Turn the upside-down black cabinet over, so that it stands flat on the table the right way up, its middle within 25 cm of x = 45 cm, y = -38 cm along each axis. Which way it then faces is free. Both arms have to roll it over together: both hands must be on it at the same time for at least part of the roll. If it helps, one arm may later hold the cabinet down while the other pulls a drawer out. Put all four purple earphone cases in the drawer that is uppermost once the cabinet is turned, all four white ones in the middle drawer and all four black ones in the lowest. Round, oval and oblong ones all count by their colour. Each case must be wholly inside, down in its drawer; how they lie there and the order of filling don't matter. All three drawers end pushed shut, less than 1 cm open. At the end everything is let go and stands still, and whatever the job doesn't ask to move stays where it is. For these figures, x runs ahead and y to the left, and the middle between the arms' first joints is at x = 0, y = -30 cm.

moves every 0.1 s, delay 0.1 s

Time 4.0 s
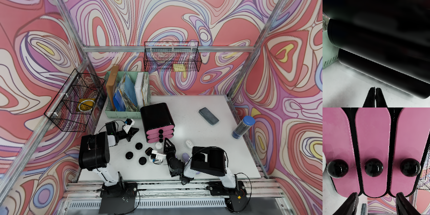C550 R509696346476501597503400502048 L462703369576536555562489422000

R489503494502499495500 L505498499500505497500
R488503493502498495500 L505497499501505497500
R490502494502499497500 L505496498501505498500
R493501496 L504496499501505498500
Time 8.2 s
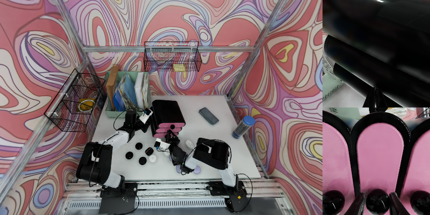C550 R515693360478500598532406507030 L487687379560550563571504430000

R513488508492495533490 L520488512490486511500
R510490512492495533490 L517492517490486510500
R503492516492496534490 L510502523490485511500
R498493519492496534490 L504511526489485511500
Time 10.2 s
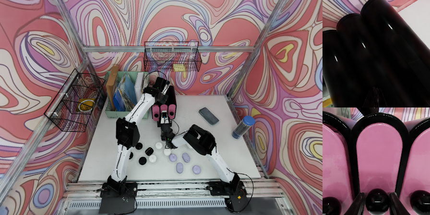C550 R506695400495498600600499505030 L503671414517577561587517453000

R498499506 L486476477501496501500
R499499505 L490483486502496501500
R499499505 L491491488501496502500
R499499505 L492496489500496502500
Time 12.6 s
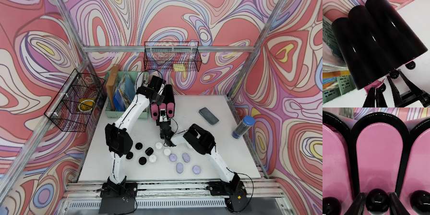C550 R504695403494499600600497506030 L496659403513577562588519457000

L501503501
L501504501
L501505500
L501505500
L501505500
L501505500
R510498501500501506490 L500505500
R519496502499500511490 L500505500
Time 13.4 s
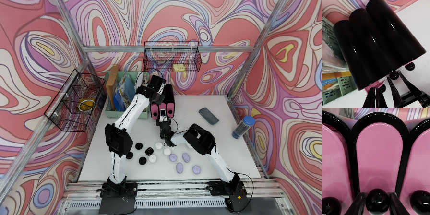C550 R504695402494500600600497506030 L496658403514576563588519457000

R525493504499500517490 L500504500
R526489506499500522490 L500504500
R528486508500502529490 L500503500
R532484509500503537490
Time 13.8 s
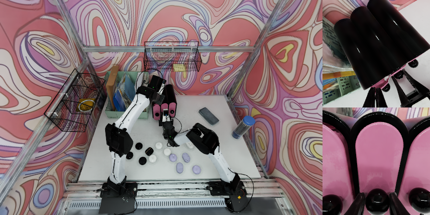C550 R508695402489503599599501511030 L496659403514577563588519457000

R534484510500504542490
R536484511500505544490
R533486510500508544490
R530489509500510544490
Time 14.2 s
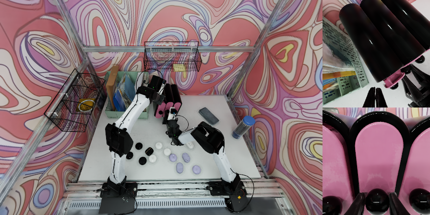C550 R515692403488503599596525511030 L496659403514577562588519457000

R525491507501512543490
R520493505501513543490
R514495503502514542490
R508497502503514541490
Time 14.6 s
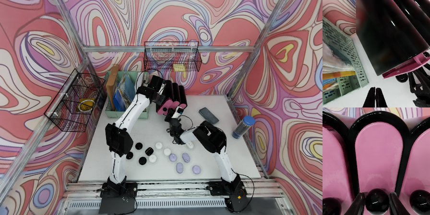C550 R522690405498502600587550501030 L496659403514577562588519457000

R505499503504514541490
R504501502505515539490
R504504502507515539490
R505505501508515538490
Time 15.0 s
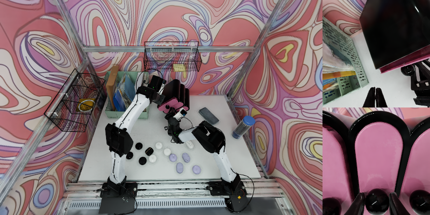C550 R524690405511502599569572491030 L496659403514577562588519457000

R505507501509515537490
R506508501509515536490
R507511500510514536490
R507513499511513535490
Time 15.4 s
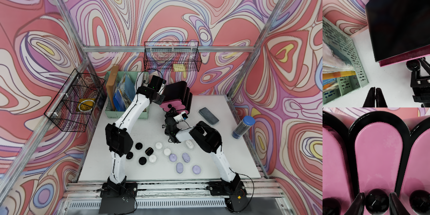C550 R526691406524501597546588487030 L496659403514577562588519457000

R507515498512512534490
R508517498512511532490
R508516498512509530490
R507515498511507528490
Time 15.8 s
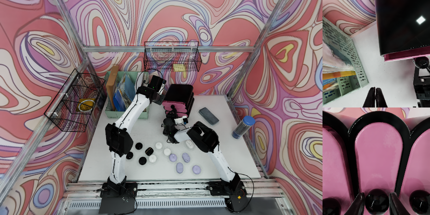C550 R528694405534501594521597492030 L496659403514577562588519457000

R501512490508504521490
R495510483506501515490
R488509470504497510490
R482508459502494507490
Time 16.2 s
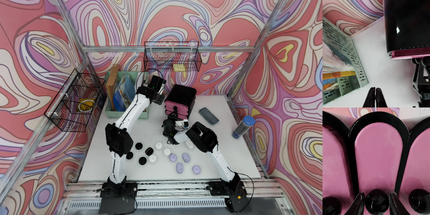C550 R530697403537501593505600497030 L496659403514577562588519457000

R481505462501494505490
R479503462499493503490
R477503462499491502490
R477504465499491502490
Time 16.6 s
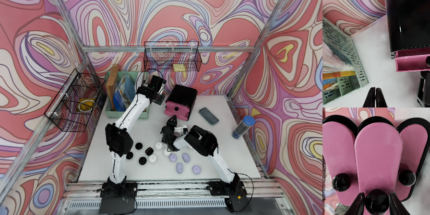C550 R527698391535501594502600498030 L496659403514577562588519457000

R475504464498490502490
R473505464498489502490
R475505465498489502490
R476505468498490502490
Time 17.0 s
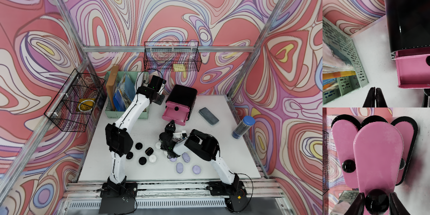C550 R522698380530502595502600497030 L496659403514577562588519457000

R480504475499491502490
R483504481499492503490
R486503488499494503490
R488502492499495503490
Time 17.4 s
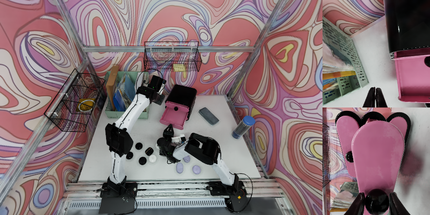C550 R519698373525503597503600496030 L496659403513577562588519457000

R489502494500495503518
R489503495500495503518
R487502486500495503516
R488500478501497505500
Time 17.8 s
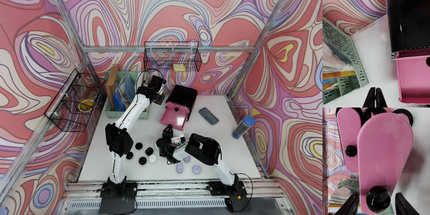C550 R517699372522505597506600494046 L496659403513577562588519457000

R489498470501498504500 L500506494
R492495467501500503500 L499511487
R504483478501499499500 L499516476500504499514
R514473489500498494500 L501505471503507496508
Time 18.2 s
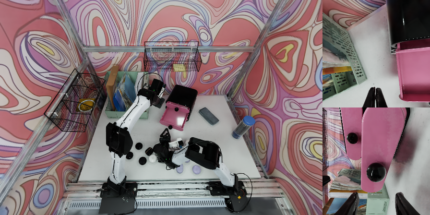C550 R512699363515506599510599492046 L495669400511582557588519456001

R519470498500498493500 L503490475506509494505
R517468506500496492500 L507487477507511493518
R517471511500495491500 L508494477506513493522
R519474514500494489500 L507506472503515494512
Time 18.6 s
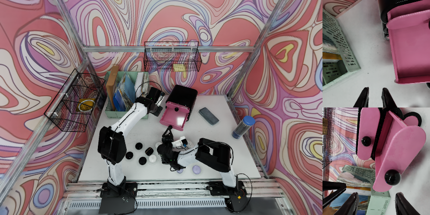C550 R517690361511506599522597491046 L493675389515584553585516449022

R512480511501495493500 L508500481503512495500
R510478512501494494507 L508498482504512494523
R512477513501493493507 L508499481504513493523
R518473515501493491500 L506506472503515493511
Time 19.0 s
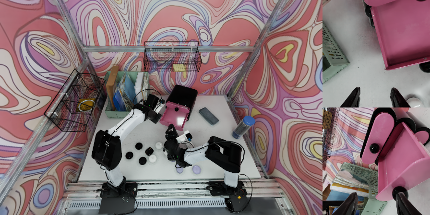C550 R522684364506507600536593491051 L493683380523586547579512440045

R513477512501495494500 L507498480504512494500
R511479511501494493505 L509498481504512493523
R512483512501493490505 L509500480505513493523
R518480514501493488500 L507508473504515493511
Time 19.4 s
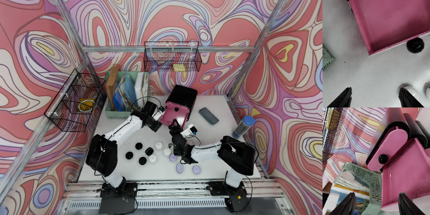C550 R527677368501507600546589493056 L493689371530586541572508431067

R514482512501495492500 L507502480504512494500
R513481510501494492505 L508501482505512493500
R514483510501492490505 L509502481505513492500
R519481512501492488500 L507509473504514491500
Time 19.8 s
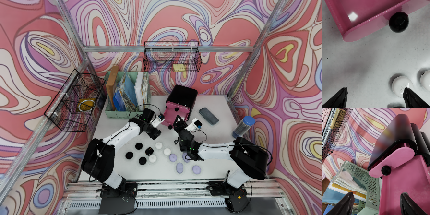C550 R533671371496507600557582496060 L493696362536587535564504423073

R515483510502494493500 L507503482504511492500
R514482509502493491505 L508503483505512492500
R514485508501492489505 L509501485506512492500
R518483509501492489500 L507505480506512492500
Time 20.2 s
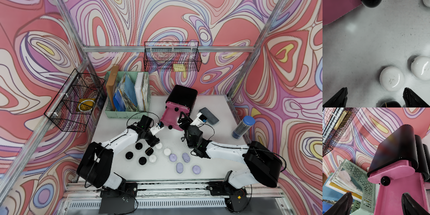C550 R540665374491508599567574500064 L493704353543586528556500417073

R514484507502494493500 L507500486505510492500
R510488504502494494505 L508495493506508493500
R508493503501494494505 L508491498506506493500
R510492504501495495500 L507491499506505494500
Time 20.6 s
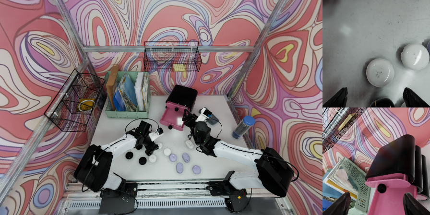C550 R546660375487509599575566505069 L493708346547585524549498413073

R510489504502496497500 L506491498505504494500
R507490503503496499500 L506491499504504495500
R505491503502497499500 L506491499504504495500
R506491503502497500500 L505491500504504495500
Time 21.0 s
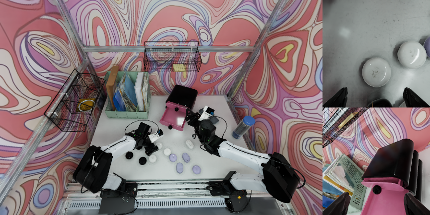C550 R549659376483510598580560508070 L493710345549584524547498412073

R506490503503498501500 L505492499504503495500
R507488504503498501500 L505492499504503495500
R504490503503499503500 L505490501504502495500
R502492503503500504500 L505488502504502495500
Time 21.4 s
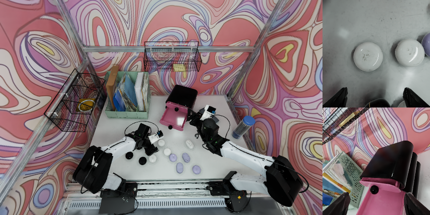C550 R552658376481511598582556510070 L493711343550583523545497411073

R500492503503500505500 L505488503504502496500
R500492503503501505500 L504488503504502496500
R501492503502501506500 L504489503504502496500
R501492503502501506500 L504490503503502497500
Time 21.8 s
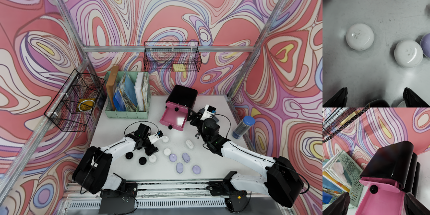C550 R552658376480511597583555511070 L493710344552582524544498410073

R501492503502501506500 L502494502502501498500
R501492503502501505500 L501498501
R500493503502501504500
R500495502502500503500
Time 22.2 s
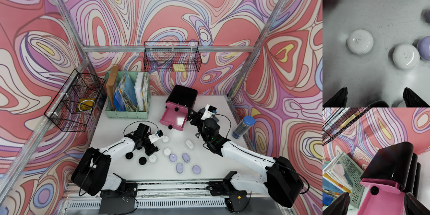C550 R552657376480510598582557511070 L494708344554581524543499410073

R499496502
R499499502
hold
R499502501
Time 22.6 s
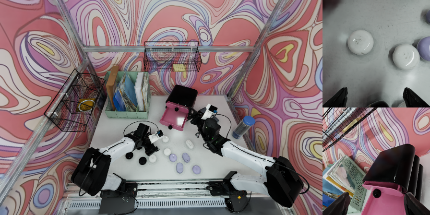C550 R552656377480508598580559512070 L494708344554581525543499410073

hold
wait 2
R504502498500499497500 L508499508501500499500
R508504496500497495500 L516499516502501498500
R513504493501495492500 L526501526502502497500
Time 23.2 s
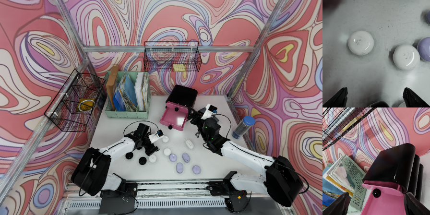C550 R552656377480508598580558512070 L495708345554580525543499410073

R516504489502494490500 L532504534501503496500
R513504489502494490500 L531503529501503496500
R516505487502491487500 L529503526501503496500
R520507484502489484500 L529503523500503497500
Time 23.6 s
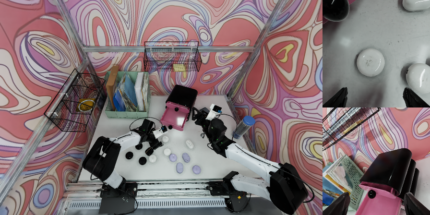C550 R558655376477506597583554516070 L501710354556579525541500409073

R526508480503488481500 L524510517
R523507477504486480500 L519517510
R518509474503485479500 L512524501498500500500
R516512473502484478500 L510528499
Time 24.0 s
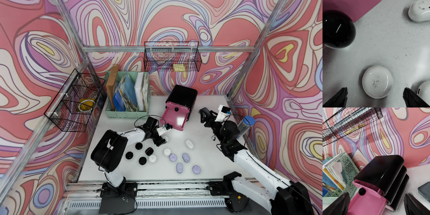C550 R569652371472503596588541524070 L507712359558577525539500408073

R513514471502484478500 L508527498497499501500
R513515470502484478500 L506527497497498501500
R510516470501484478500 L504520497497498501462
R509515471500484479500 L503515497498498502462
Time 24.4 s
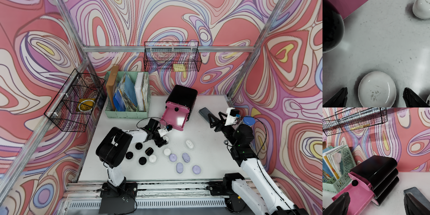C550 R579650364465503594591522534070 L509717360559577524538500408064

R505513474500485482500 L501512496497499502480
R502509476500486485500 L500511496497499502485
R498506480500487488500 L496501496498499502485
R496503484501490491500 L492490496498499502485
